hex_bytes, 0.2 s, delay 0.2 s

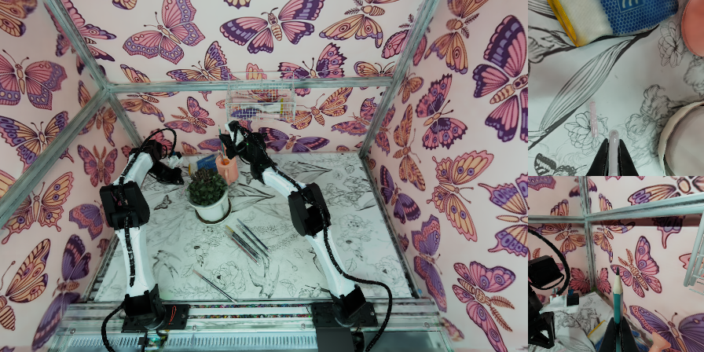R -180 584 694, -79 -9 61, 61 0 79, 6. L -393 794 630, 33 92 21, 93 -28 -22, 8. Camera 864, -2 77 64, 100 2 0

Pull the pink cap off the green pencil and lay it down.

6A37F581A800781803FFF7FE8088B8808805809FFF
